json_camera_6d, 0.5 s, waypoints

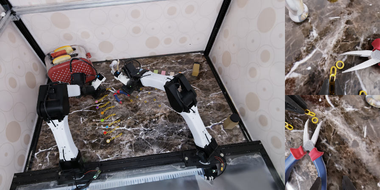R -104 -39 1022, -44 22 87, 53 -72 45, 30. L -249 -33 1058, 59 -6 81, 67 60 -44, 8. Camera 859, -2 -57 -82
{"right": {"position": [-0.104, -0.039, 1.022], "rotation": [-0.724, -0.660, -0.200, 0.533, -0.719, 0.446], "gripper": 0.030}, "left": {"position": [-0.249, -0.033, 1.058], "rotation": [0.462, -0.794, -0.395, 0.666, 0.604, -0.436], "gripper": 0.008}}

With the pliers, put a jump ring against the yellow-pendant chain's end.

{"right": {"position": [-0.109, -0.018, 1.033], "rotation": [-0.755, -0.631, -0.176, 0.494, -0.726, 0.479], "gripper": 0.030}, "left": {"position": [-0.249, -0.033, 1.058], "rotation": [0.462, -0.794, -0.395, 0.666, 0.605, -0.436], "gripper": 0.004}}
